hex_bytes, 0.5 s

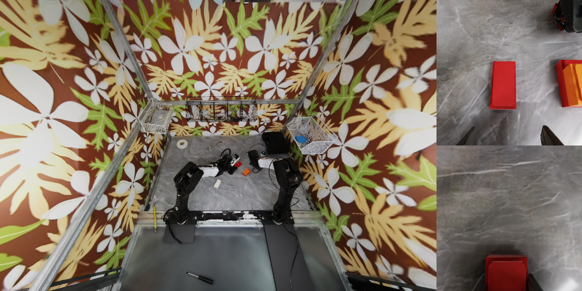R 319 906 529, 38 82 43, 77 -2 -64, 32. L 109 859 491, 57 68 46, 64 -1 -77, 55. Camera 922, -1 77 64, 100 2 0

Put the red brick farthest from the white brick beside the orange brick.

8207FE7D27F77CE80C6C67F78038068017F57FD666
